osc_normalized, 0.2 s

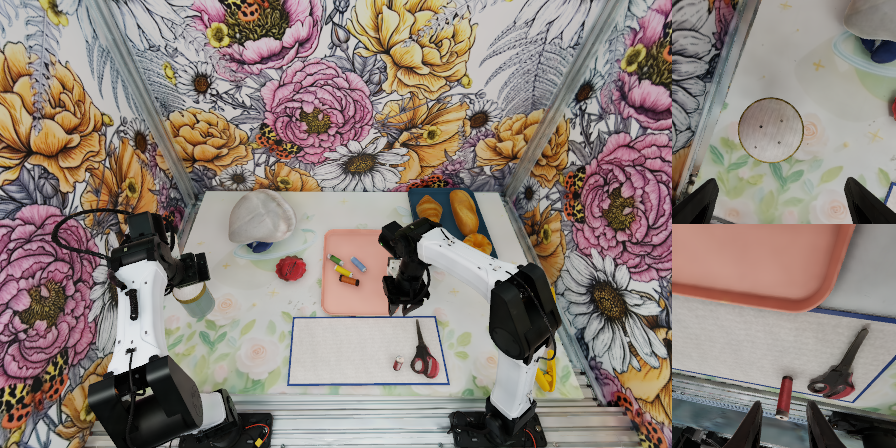R 244 -98 101, -27 14 -95, 6 -99 -16, 33. L 285 420 195, 38 13 -92, 34 -94 0, 92. Camera -131 53 886, 65 0 -76, 0 -100 -1

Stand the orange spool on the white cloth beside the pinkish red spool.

[0.068, 0.038, -0.024, 0.079, -0.146, 0.148, 0.27, 0.000, 0.000, 0.000, 0.000, 0.000, 0.000, -1.00]
